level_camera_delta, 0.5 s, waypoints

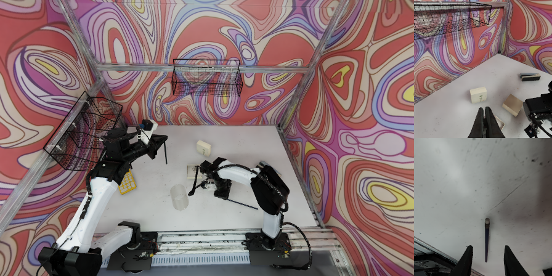R 115 860 343, 26 96 -9, 31 0 95, 36. L -166 540 456, 70 22 68, 70 0 -72, 5. Camera 911, 2 76 65, 100 -2 0

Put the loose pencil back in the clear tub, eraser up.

R505531498501498501499 L532485434499518495496
